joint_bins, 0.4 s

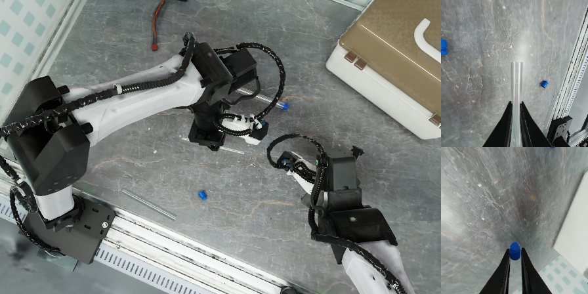R joints 29 82 45 -31 15 -51, 286 -199 67, 43 -7 -90, 88 -21 43, 14. L joints -34 118 90 -70 23 48, 261 55 69, -34 -25 -91, -91 -15 38, 13. Camera 155 -5 751, 15 7 -99, 39 -92 0

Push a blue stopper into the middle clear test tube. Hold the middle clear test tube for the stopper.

126 124 112 172 104 74 0 134 132 129 133 149 97 0
